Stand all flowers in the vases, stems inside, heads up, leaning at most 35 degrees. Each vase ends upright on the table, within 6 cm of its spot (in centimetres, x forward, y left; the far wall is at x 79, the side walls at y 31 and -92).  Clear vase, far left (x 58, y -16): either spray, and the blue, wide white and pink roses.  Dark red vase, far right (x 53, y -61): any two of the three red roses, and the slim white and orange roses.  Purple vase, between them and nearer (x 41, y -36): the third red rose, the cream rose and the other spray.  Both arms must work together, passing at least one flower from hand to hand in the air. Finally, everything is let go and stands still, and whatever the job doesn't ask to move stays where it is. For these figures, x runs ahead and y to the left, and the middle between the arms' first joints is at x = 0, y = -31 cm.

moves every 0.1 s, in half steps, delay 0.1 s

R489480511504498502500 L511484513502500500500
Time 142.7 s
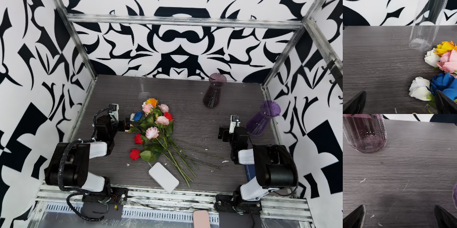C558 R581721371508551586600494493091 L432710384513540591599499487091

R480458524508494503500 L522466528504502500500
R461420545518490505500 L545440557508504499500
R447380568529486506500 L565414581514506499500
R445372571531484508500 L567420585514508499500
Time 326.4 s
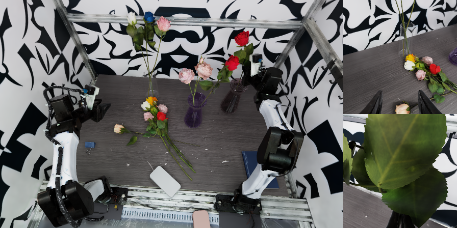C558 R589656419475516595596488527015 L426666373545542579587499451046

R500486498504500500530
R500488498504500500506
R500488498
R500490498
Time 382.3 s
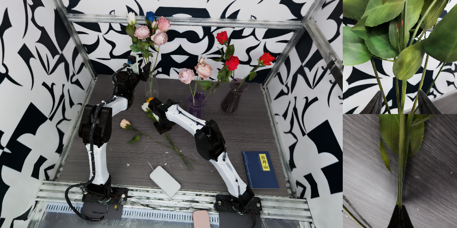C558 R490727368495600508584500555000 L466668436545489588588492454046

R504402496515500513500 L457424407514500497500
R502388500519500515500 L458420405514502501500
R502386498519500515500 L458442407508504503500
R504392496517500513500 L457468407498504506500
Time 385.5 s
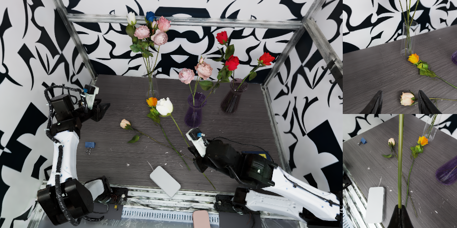C558 R518661313442559557571501571000 L425668375543543579588498453046

R536458467518508519500 L509490489
R540454473518512521500 L509490489
R542454471520514521500 L509490489
R543448456522510520500 L507490489
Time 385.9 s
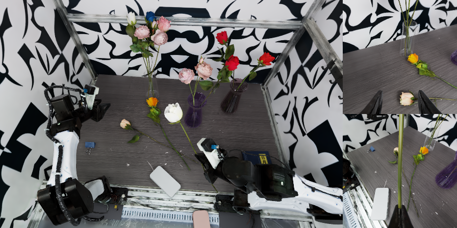C558 R523654303435548559567501574000 L425668374544543579588498452046

R538458479518516519500 L506490494
R555440510518526523500 L504492496
R569424531520534528500 L502496498
R570414553520534528500
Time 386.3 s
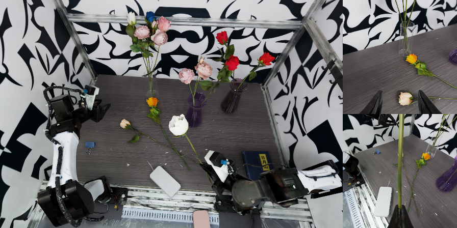C558 R528649297432540562566497575000 L426667373545543579587498451046

R568420575518536527500
R568432597516540521500 L500496500
R549432582514526519500
R525436566515512517500
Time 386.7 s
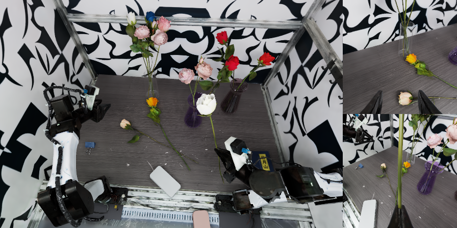C558 R541641311447530579583498556000 L426667373545542579587499451046

R505436558515500515500
R485442533515486515500
R479438534517482515500
R477432540519482515500
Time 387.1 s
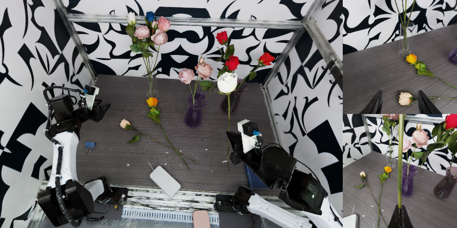C558 R547638320456529585588498547000 L426667373545542579587499451046

R493424561521494514500
R490424547523492514500
R490414545527492516500
R500408550529496516500
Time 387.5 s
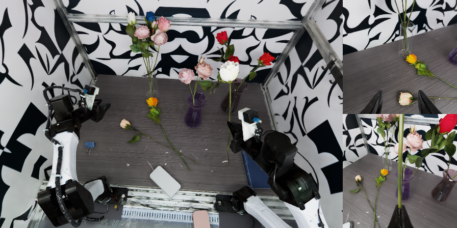C558 R549636330459529586590499543000 L426667373545542579587499451046

R517400565531506516500
R512408553529504514500
R510410553529504512500
R515408557531506512500
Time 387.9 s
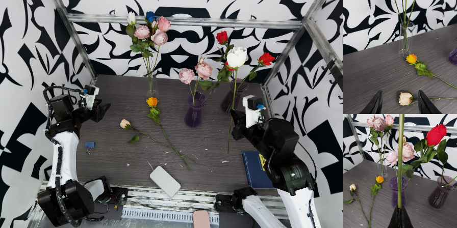C558 R553631340463525590593501538000 L426667373545542579587499451046

R525400568531510512500
R523410556529510510500
R523410556529510510500
R525408556531512510500
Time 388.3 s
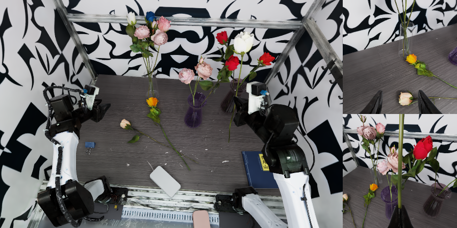C558 R557627352469523592595502531000 L426667373545542579587499451046

R531402566531514512500
R528404550533514511500
R528404552531514510500
R533404556531516510500
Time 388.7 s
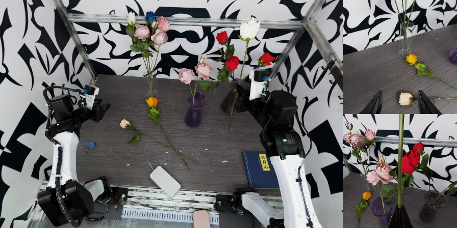C558 R561623361474519595597503526000 L426667373545542579587499451046

R539398567531520510500
R535410555529518510500
R536412553529518510500
R540408555531520510500
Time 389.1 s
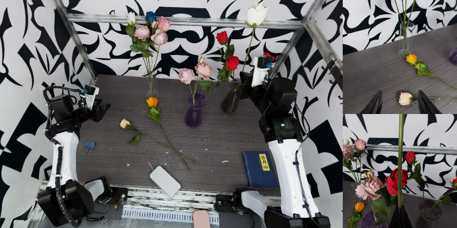C558 R565618372481516597598504519000 L426667373545542579587499451046

R545398565533522509500
R536408551531520508500
R538412551529520508500
R540408553529522510500
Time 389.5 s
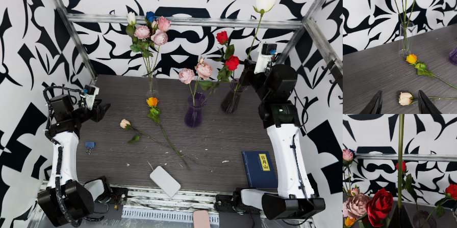C558 R569613383489512599599505511000 L426667373545542579587499451046

R547400562531524510500
R540412549529520510500
R546420549527520508500
R550420550527520508500
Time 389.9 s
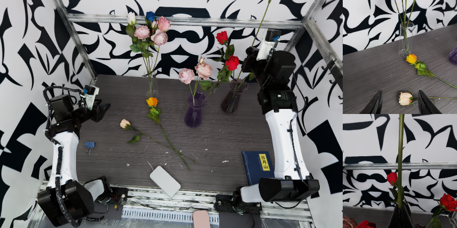C558 R574607393497508600600507503000 L426667373545542579587499451046

R555412556529520508500
R541428539525516508500
R540444527523514506500
R541448517521510506500
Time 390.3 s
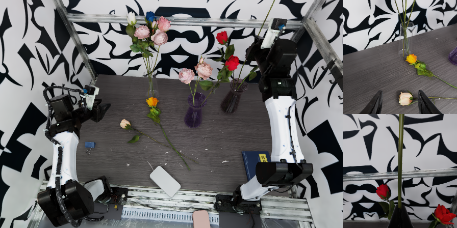C558 R581604403504505600600509495000 L426667373545542579587499451046

R545446516522510504500
R541448515522508504500
R527452512520504504500
R521452506520502504500
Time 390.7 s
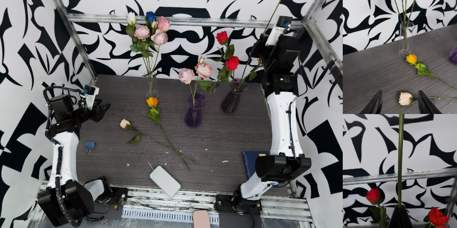C558 R587604406509505599599509491000 L426667373545542579587499451046

R516450503522502502500
R516454499522500502500
R516456499522500502500
R516462501520500502500
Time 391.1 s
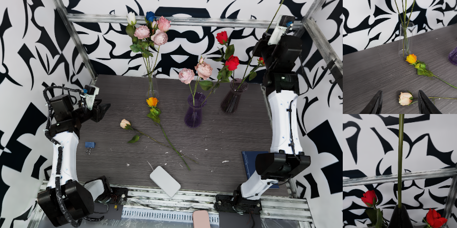C558 R590603407510503599599510490000 L426667373545542579587499451046

R512468503518500503500
R506470504516500501500
R502472504516500501500
R502474504516500501500
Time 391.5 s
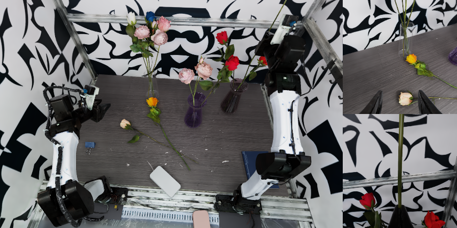C558 R591603407510502600599510490000 L426667373545542579587499451046

R502472502516500501500
R502472502514500501500
R502470500516500501500
R502470500516500501500
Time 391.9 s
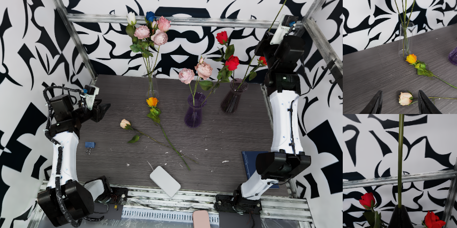C558 R591603407510502600599510490000 L426667373545542579587499451046

R502470500516500501500
R502470500516500501500
R502468500516500501500
R502470498514500501500
R502470498514500501500
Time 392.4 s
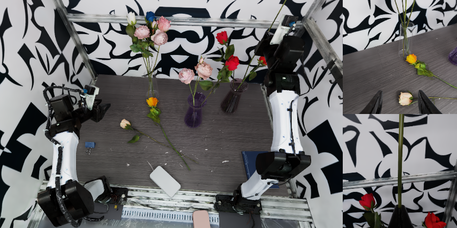C558 R591603408510501600599510490000 L426667373545542579587499451046

R502472498512500501500
R504472498512500501500
R504472498512500501500
R504472498512500501500
R502472498512500501500
R502472498512500501500
R502472498512500501500
R502472498512500501500
R502472498512500501500
R502474498512500501500
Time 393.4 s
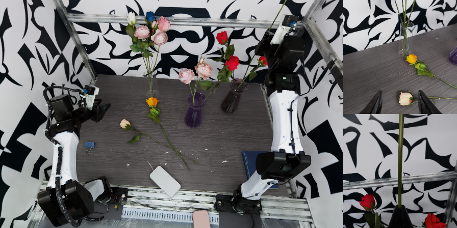C558 R591602408509499600599511491000 L426667373545542579587499451046

R502478498510500501500
R500486500506500502500
R500492500
R500496500
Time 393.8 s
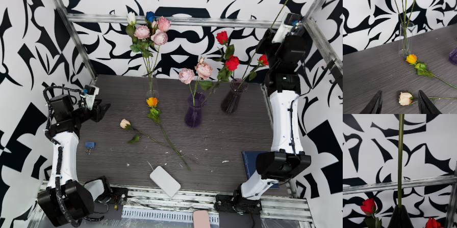C558 R591600407509496599599511491000 L426667373545542579587499451046

R500496500
R500508500
R500518502
R500544502
R498552496
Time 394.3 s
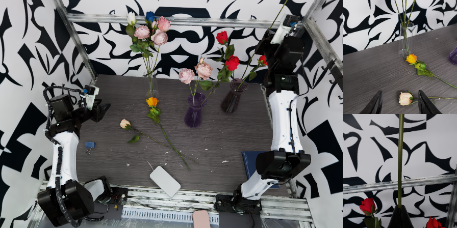C558 R592605410509498600599512491000 L426667373545542579587499451046

R497554488506500500500
R496538478514500497500
R494502474518500497500
R494498474520500496500
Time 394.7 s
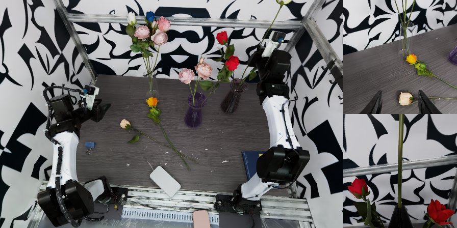C558 R592624411509504599599512490000 L426667373545542579587499451046

R496502476520500496500
R496514476518500497500
R497528482514500499500
R497532486514500499500
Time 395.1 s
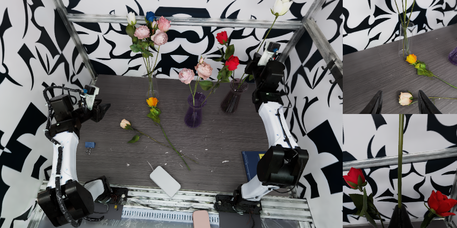C558 R592633411509502600599512491000 L426667373545542579587499451046

R497528484514500499500
R501532488514502501500
R506536494510500505500
R508532495508500505500
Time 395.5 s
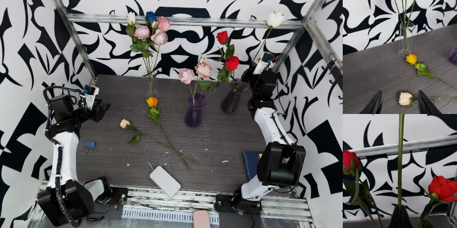C558 R592643410509501600599513491000 L426667373545542579587499451046

R516544505503500512500
R519554513499500514500
R517562517495500516500
R511548511495500512500
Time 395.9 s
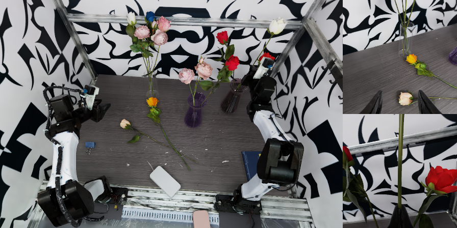C558 R595651412510502599598518490000 L426667373545542579587499451046

R507538507497500512500
R506528504499500510500
R506530504499500508500
R506534506497498508500
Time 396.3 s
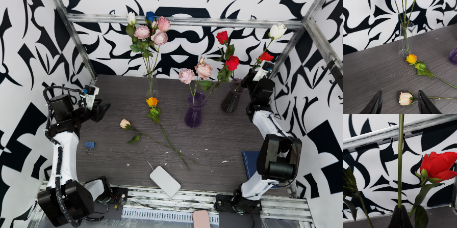C558 R597655413510504599597523489000 L426667373545542579587499451046

R504532506496498506500
R504526504496498504500
R502524500
R500524500
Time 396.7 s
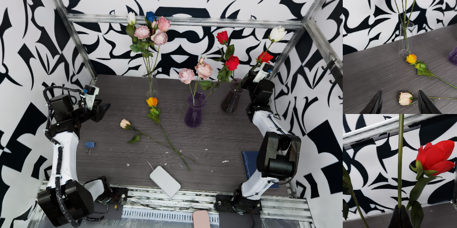C558 R598658414509505599596526490000 L426667373545542579587499451046

R500528500498500502500
R500524500
R500520500
R500512498
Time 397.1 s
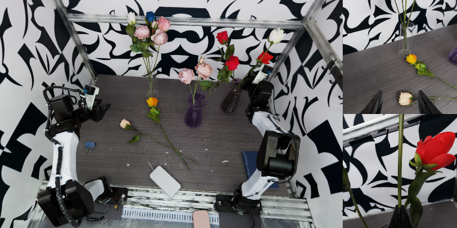C558 R598661414509506599596526490000 L426667373545542579587499451046

R500508498
R500508498
R500510498
R500510498
R500510498
R500510498
R500508498
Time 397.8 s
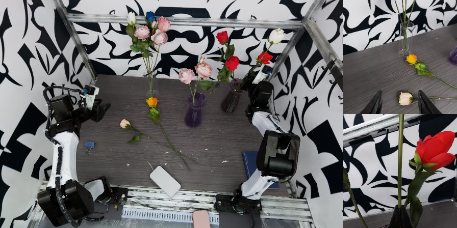C558 R597661414509506599596526490000 L426667373545542579587499451046

R500508500
R500506500
R500504500
R500504500
R500504500
R500504500
R500504500
R500504500
R500504500
R500504500
R500504500
R500504500
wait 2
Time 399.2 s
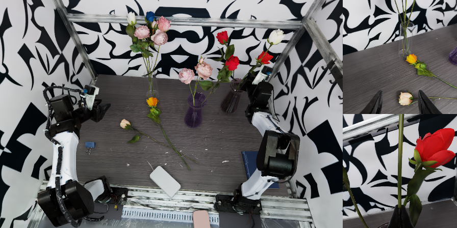C558 R597662414509506599596527490000 L426667373545542579587499451046

hold
hold
R500500500500500500540
R500500500500500500540
R500500500500500500532
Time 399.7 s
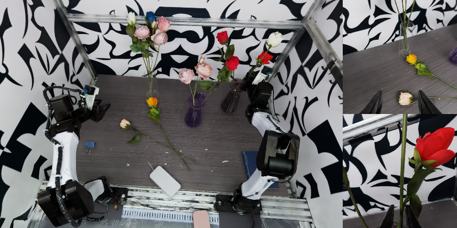C558 R597662414509506599596527490039 L426667373545542579587499451046

R500502500500500500507
hold
hold
hold
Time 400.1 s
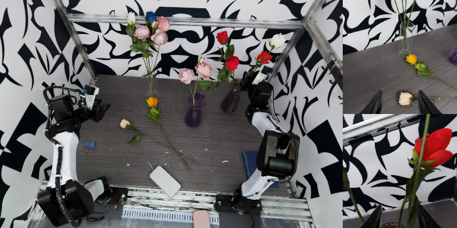C558 R597662414509506599596527490046 L426667373545542579587499451046

hold
R498500476
R494496452
R490486425
R487454407504500498500
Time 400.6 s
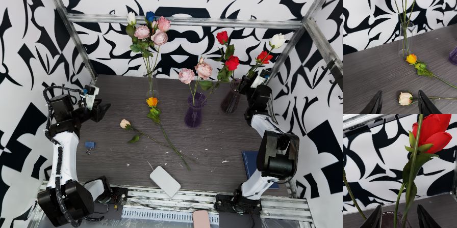C558 R597669409509511599596527488046 L426667373545542579587499451046

R486434405510498497500
R473450410502496496500
R457484419490492495500
R450506428482490495500
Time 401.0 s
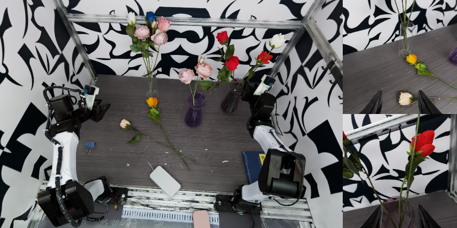C558 R595660395509507599596526489046 L426667373545542579587499451046

R437522437475486492500
R425530444471484490500
R417538446467482489500
R438534457471488490500
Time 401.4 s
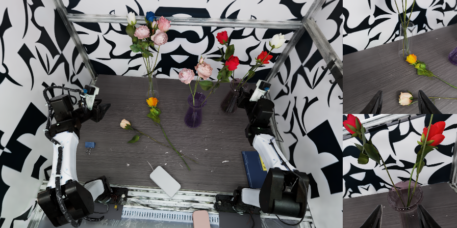C558 R582663386500518598597522496046 L426667373545542579587499451046

R444538454471490490500
R444542452469490490500
R431544445465488489500
R446532454471490490500
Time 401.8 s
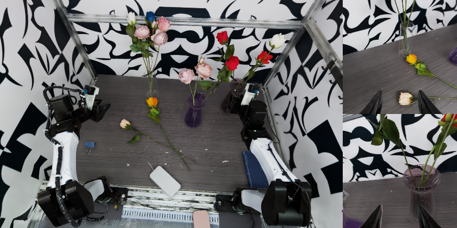C558 R573667381494529596598519500046 L426667373545542579587499451046

R450532452471492488495
R448528452471492488495
R433524445471488486500
R450508456479490490500
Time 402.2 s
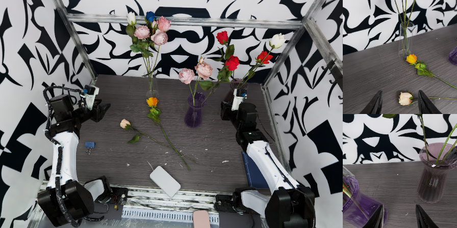C558 R562675375489543589599515505041 L426667373545542579587499451046

R454502455481492489500
R452502454479492490500
R436506447475488488500
R452500456481492491500
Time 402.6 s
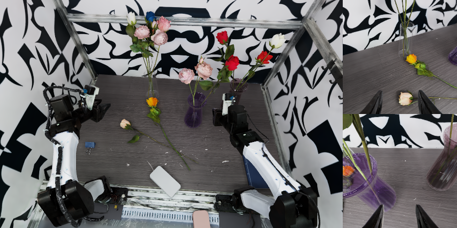C558 R552678369484554583599511512041 L426667373545542579587499451046

R456506457479494492500
R454514457475494490500
R438518453471490490500
R455514463475494492500
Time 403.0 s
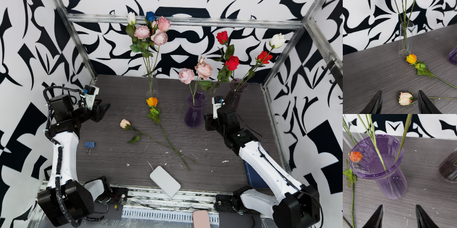C558 R542680363481562576598509518041 L426667373545542579587499451046

R455520469473494490494
R450524474471494488494
R432526475469490488500
R454520478477494490500
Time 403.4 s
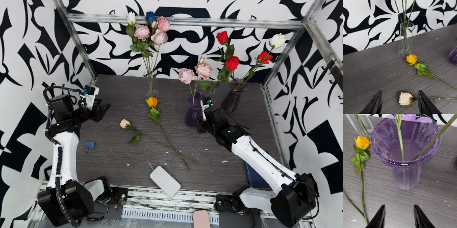C558 R531685361479572566597508523036 L426667373545542579587499451046

R459520483475496490500
R453520490475494488500
R431524495471490488500
R447522490475492490500
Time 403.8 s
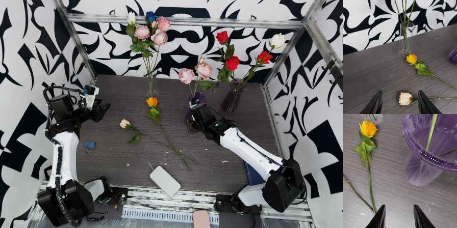C558 R521689361479580557596506527036 L426667373545542579587499451046

R451524486473492488500
R447522484471490488500
R429524488467486489500
R446524482471488490500
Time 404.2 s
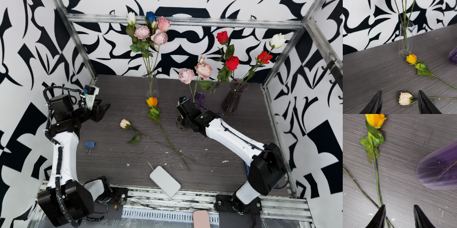C558 R510694363479586547595506531036 L426667373545542579587499451046

R452530478469488488493
R452532476467488487493
R438532481465486487500
R456528475471488488500
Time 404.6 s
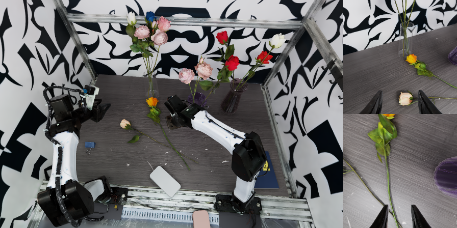C558 R499699366480591536593506536029 L426667373545542579587499451046

R475536468471492486500
R489534467473494484500
R486532475475494486500
R488532475477494486500
